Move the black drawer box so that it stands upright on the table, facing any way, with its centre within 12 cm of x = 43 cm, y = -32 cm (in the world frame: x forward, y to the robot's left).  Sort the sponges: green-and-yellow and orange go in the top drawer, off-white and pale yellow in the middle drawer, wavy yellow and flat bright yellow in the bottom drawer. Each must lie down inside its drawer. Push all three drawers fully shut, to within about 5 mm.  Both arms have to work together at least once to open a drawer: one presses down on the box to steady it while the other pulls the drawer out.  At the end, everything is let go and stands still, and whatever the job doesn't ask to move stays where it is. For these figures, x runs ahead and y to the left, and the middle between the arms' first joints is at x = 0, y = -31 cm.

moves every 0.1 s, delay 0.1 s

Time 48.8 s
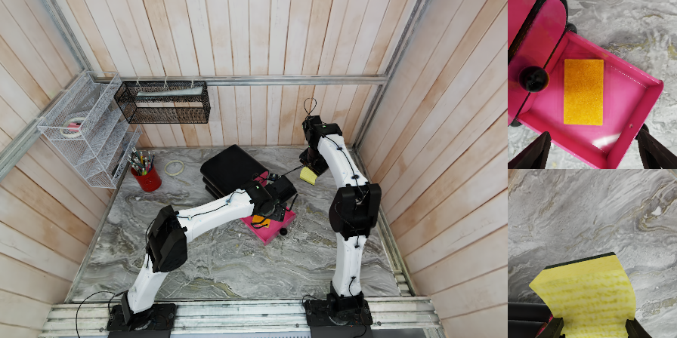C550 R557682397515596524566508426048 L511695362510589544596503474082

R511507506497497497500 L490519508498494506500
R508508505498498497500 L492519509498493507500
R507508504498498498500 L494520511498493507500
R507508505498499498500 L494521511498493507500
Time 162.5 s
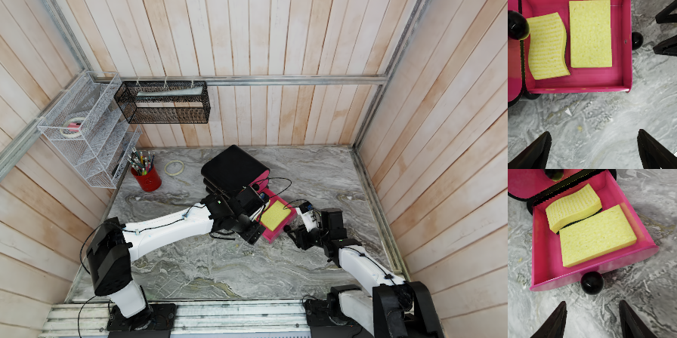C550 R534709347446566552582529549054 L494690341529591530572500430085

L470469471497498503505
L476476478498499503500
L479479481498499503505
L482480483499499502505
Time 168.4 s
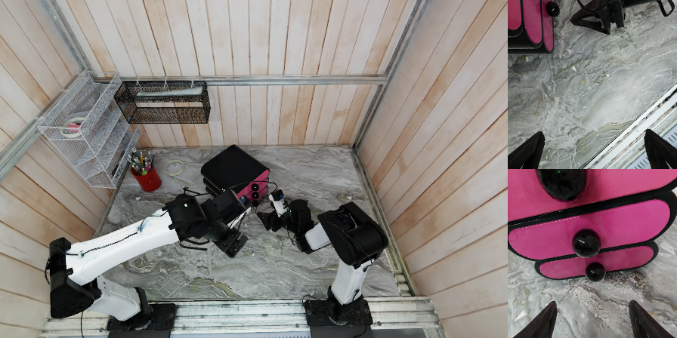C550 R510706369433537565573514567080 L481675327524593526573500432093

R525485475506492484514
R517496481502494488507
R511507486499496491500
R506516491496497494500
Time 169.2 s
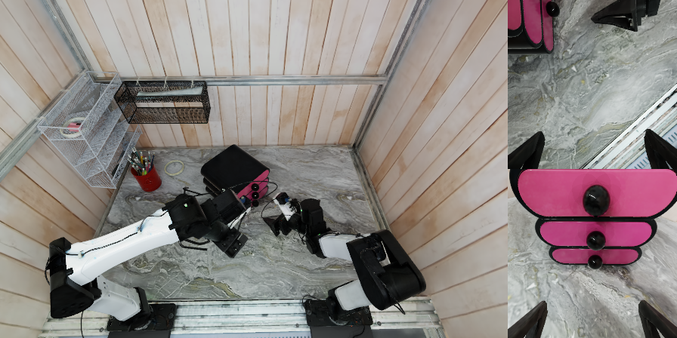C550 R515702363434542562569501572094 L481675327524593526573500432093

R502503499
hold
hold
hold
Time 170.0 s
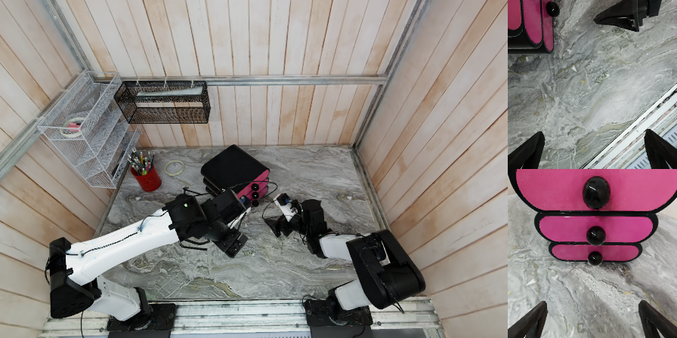C550 R516702363434542562569501573094 L481675327524593526573500432093

hold
hold
hold
hold
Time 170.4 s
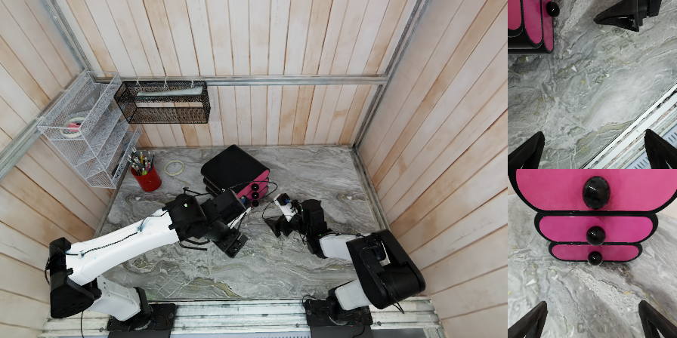C550 R516702363434542562569501573094 L481675327524593526573500432093

hold
hold
hold
hold
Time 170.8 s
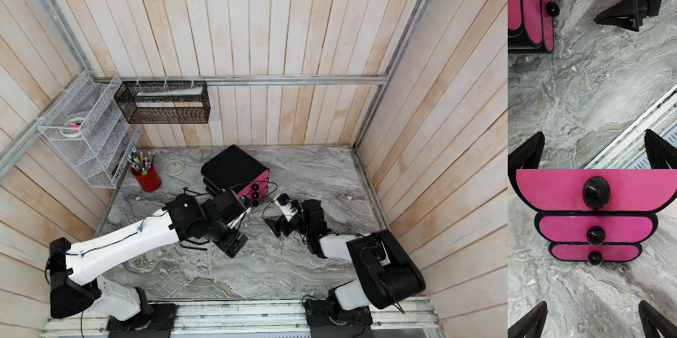C550 R516702363434542562569501573094 L481675327524593526573500432093

done
